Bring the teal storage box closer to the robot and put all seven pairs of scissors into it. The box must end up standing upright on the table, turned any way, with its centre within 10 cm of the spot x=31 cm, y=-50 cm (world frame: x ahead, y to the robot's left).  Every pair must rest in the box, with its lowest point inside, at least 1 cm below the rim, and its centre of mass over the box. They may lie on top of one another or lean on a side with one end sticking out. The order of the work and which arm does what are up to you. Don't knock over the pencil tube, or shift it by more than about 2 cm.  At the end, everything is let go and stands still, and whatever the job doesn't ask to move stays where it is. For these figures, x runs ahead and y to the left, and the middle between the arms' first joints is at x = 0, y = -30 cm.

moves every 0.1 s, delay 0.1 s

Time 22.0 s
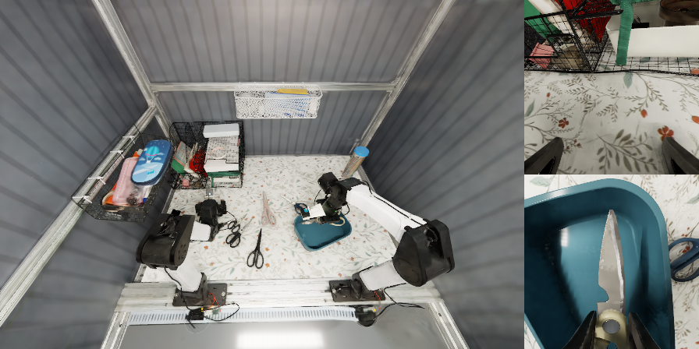C551 R563679328485599499481498598029 L432693360470547583595519524091

R495492505
R495492505
R497494504
R498497501
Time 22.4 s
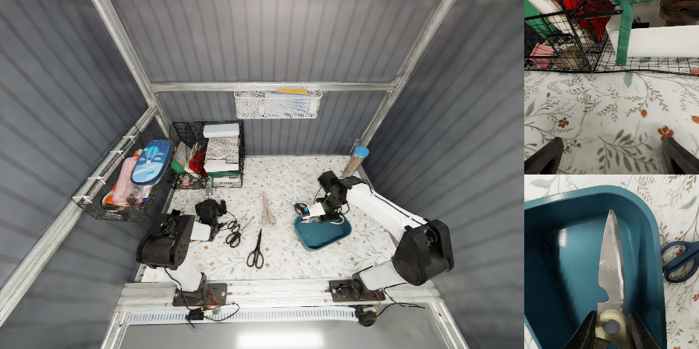C551 R562677330484599500480496598029 L432693360470547583595519524091

hold
hold
hold
hold
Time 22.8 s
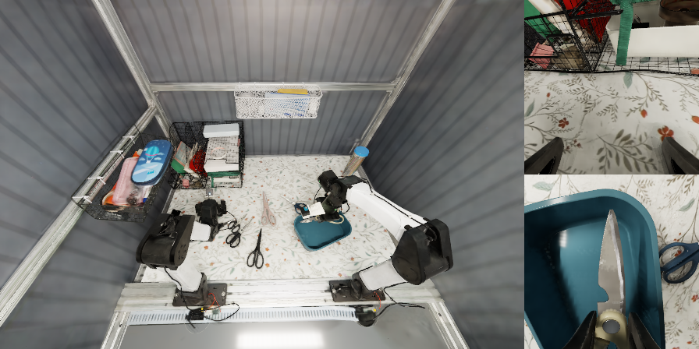C551 R562677329484599499480498598029 L432693360470547583595519524091

hold
R501513500
R501526499
R501542499
R500550499
R499547504
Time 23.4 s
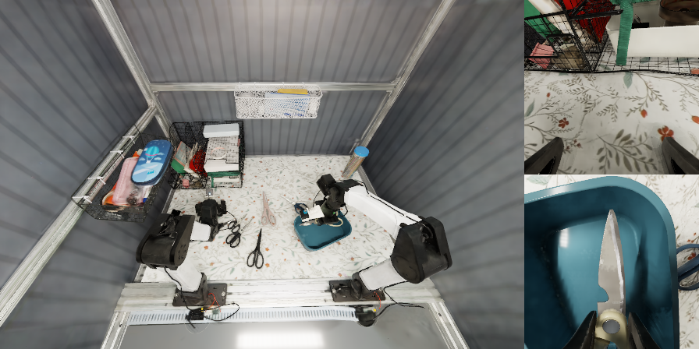C551 R562688327485599495480501598029 L432693360470547583595519524091

R498540507504501502490
R498530509505501502490
R498524508505501502490
R498515506504500501490
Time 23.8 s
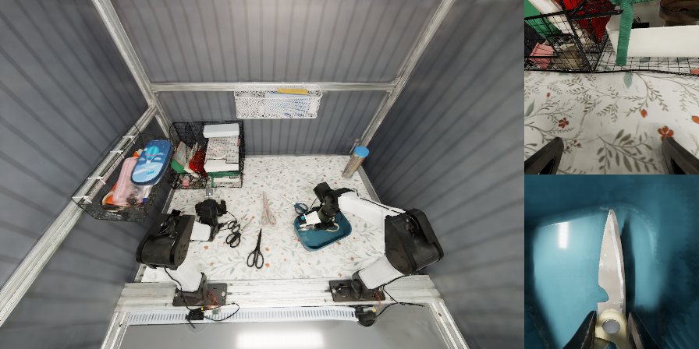C551 R562697328485599497480500598029 L432693360470547583595519524091

R499510504
R500506502502500501518
R501506500501501500518
R501506498500500500516
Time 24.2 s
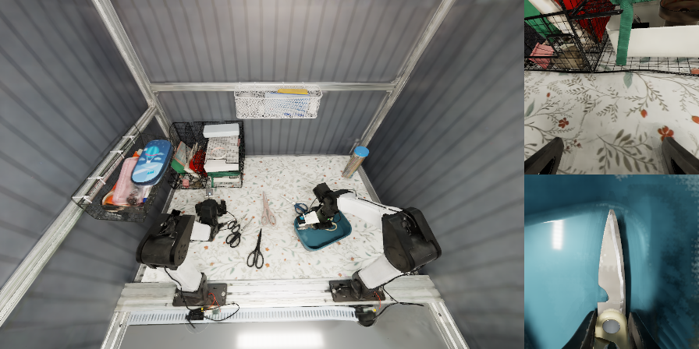C551 R561698330484599500480497598045 L432693360470547583595519524091

R502506497
R502505497
R501504498
R501502499
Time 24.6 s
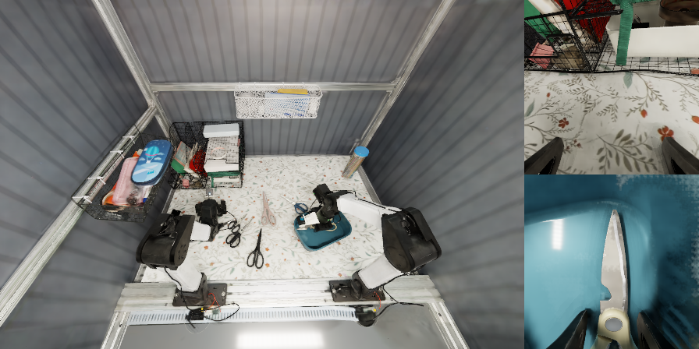C551 R561699329484599500480497598045 L432693360470547583595519524091

hold
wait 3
R501488499
R501476499
R495453497500498499500
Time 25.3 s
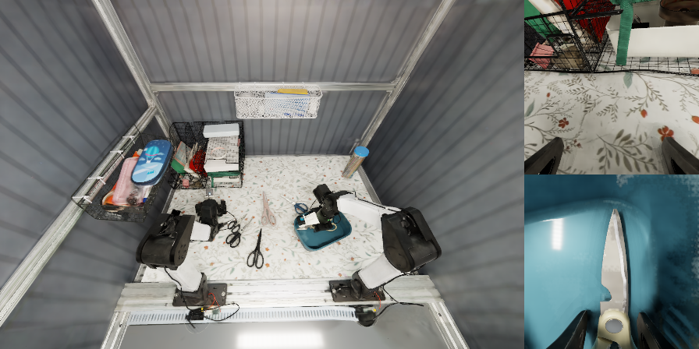C551 R562698328484599498480499598045 L432693360470547583595519524091

R488432498502495500500
R470430492503487500500
R456440480501478498500
R443465469498468496500
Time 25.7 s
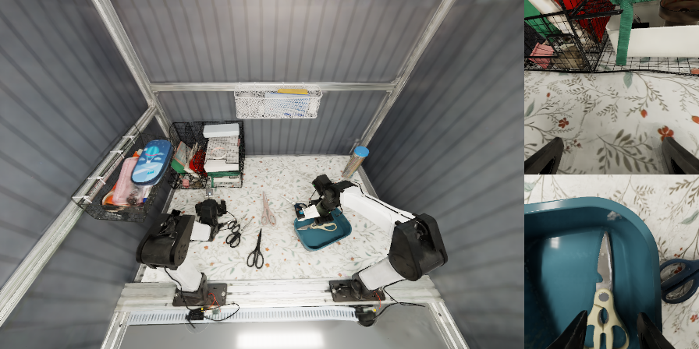C551 R552680330482598502469493595045 L432693360470547583595519524091

R438482467498461494500
R439495471498457493494
R441499475499455494494
R442500479500455497494
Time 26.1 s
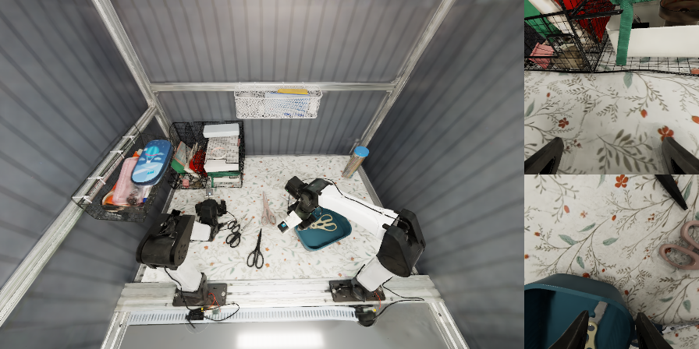C551 R526677319487599491427497568039 L432693360470547583595519524091

R440502479501454498500
R439507478500457499500
R439512477499460499500
R449513480499470499500
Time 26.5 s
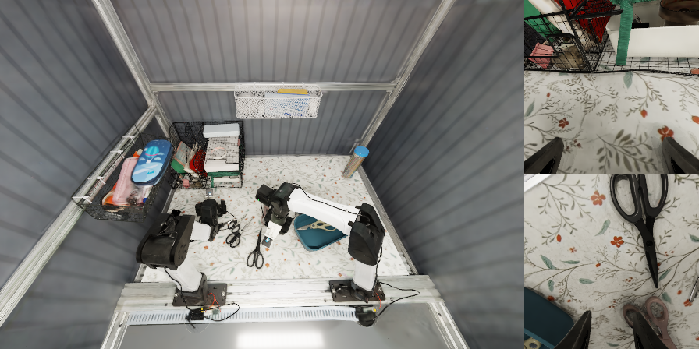C551 R506681313491599487406496534037 L432693360470547583595519524091

R458512482499479499500
R471508485499488499500
R478504488499493499500
R488500491499496499500
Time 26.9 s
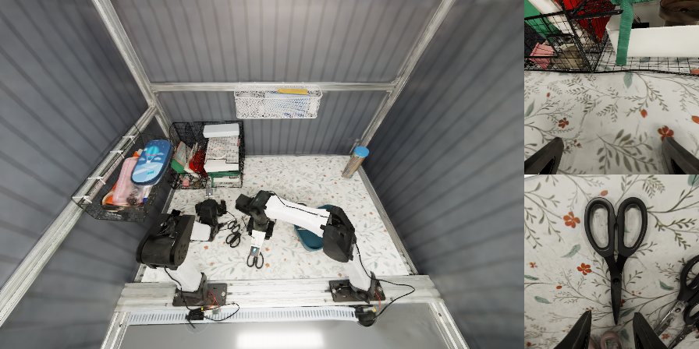C551 R494686309493599486402496517037 L432693360470547583595519524091

R495498493
R500496493
R500496494
R500496494
R500496494
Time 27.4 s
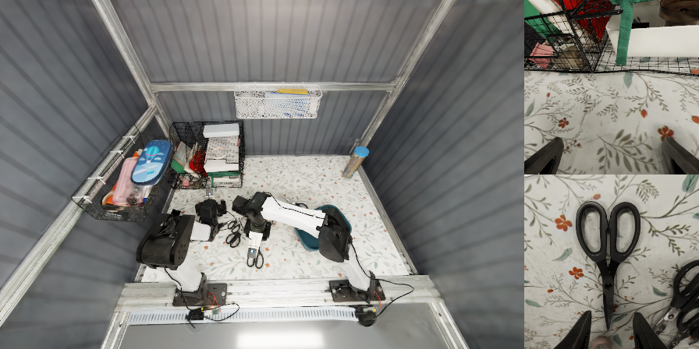C551 R492686308494599485401496516037 L432693360470547583595519524091

R499496495
R499498496
R500500498
hold
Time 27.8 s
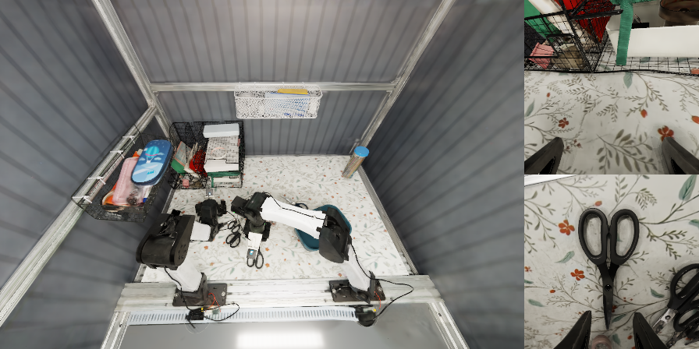C551 R492685307494599485401496515037 L432693360470547583595519524091

hold
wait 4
R502511500
R503521499500501499500
R503529500
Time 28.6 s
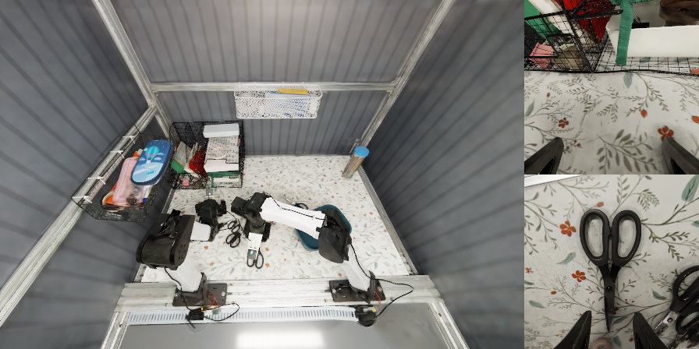C551 R494689306497599483401499515037 L432693360470547583595519524091

R499530502
R495526504502502503500
R494524505502502503500
R493518505502502503500
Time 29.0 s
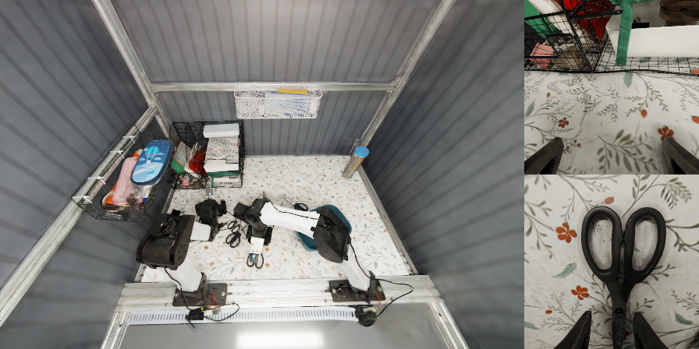C551 R495696305498598483401500515037 L432693360470547583595519524091

R494515505502502503500
R495510504502502502500
R497506504
R497503504
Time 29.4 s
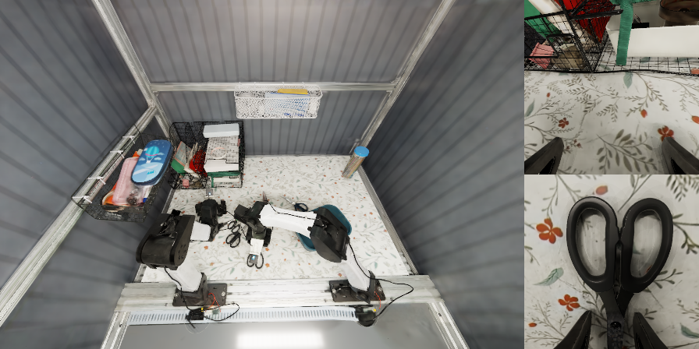C551 R494700306496599484401499515037 L432693360470547583595519524091

R498502503
R499502503
R499502503
R499502502
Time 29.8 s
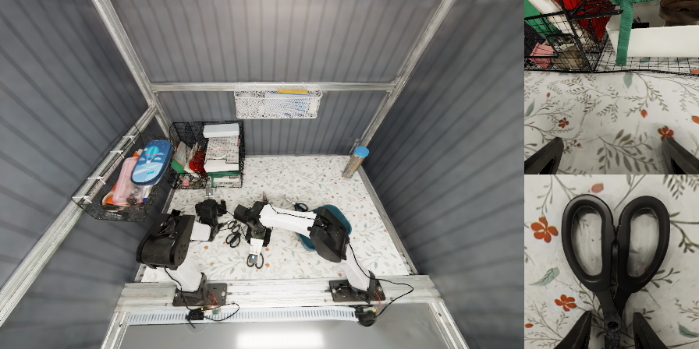C551 R493700306495599484401498516037 L432693360470547583595519524091

R500502502
hold
hold
hold
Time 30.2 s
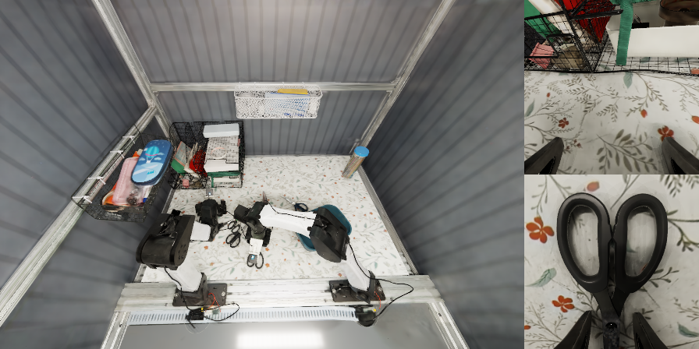C551 R493700306495599484401498517037 L432693360470547583595519524091

hold
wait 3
R500501501500499500462
R500501501500499500462
R500501501500499500484
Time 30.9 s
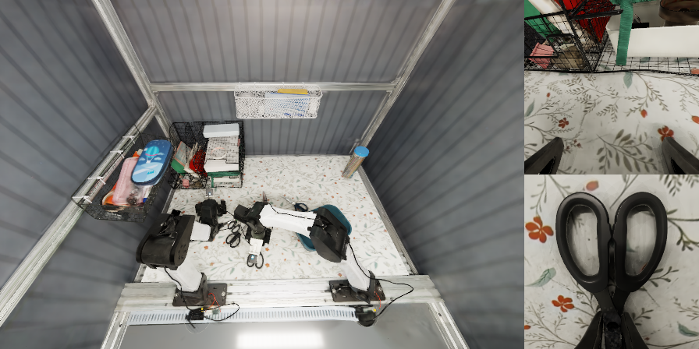C551 R493700306495599485401498517016 L432693360470547583595519524091

R500501500500499500485
R500501500500499500485
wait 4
R500486500
R500472500
R512453501500503500490
R524436502500506500490
R550431503501518500490
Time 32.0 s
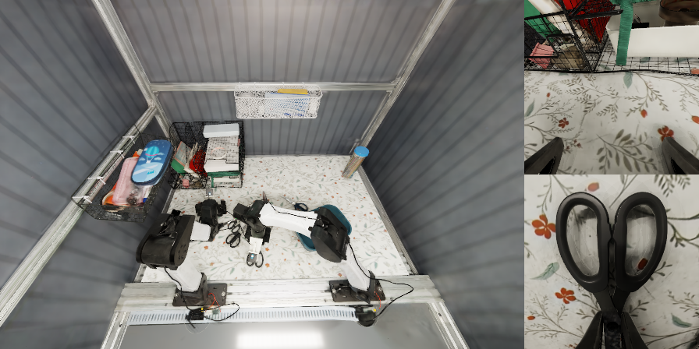C551 R494696307496599485401499517015 L432693360470547583595519524091

R569427506502530500490
R580437505502541500490
R576451505502547500490
R570468504502550500490
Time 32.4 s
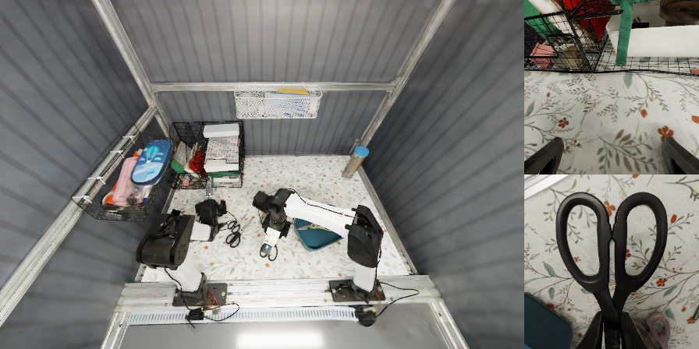C551 R518679311492599489412499548015 L432693360470547583595519524091

R565477505501552501490
R565482507502554503490
R566485510503555505490
R568488510503550506490
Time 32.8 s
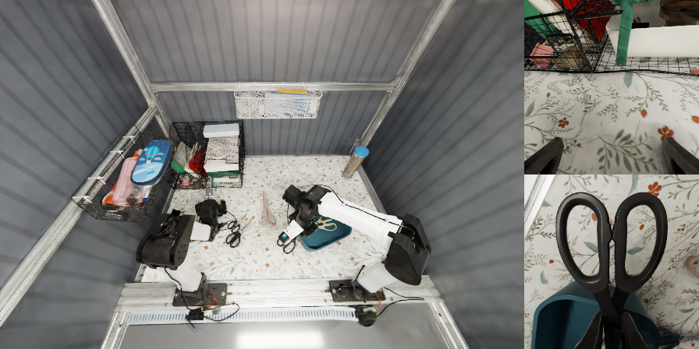C551 R542678313491599493449501586016 L432693360470547583595519524091

R568491511503545506490
R559493509502532506490
R550494507502520506490
R533493504503509505490
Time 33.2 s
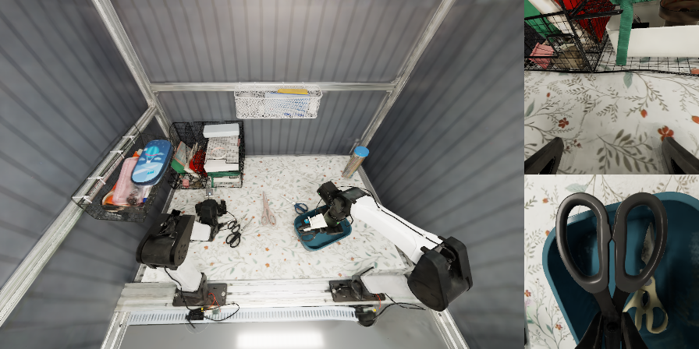C551 R567679317489599498490500599016 L432693360470547583595519524091

R522493502503501505490
R508490500504497505490
R500489499504497505490
R495488499504498505490
